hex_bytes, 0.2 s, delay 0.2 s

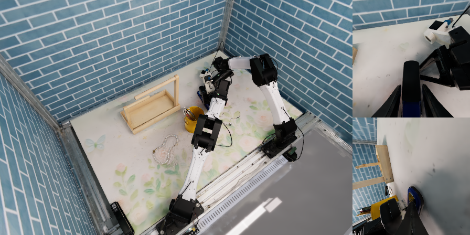R 161 915 845, -75 54 -38, 47 84 26, 0. L 163 890 804, -31 58 75, 93 1 38, 38. Camera 934, 0 81 58, 100 0 0

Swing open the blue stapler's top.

8008008008018067F9FFF7FA7F97FC8067F7808AF3
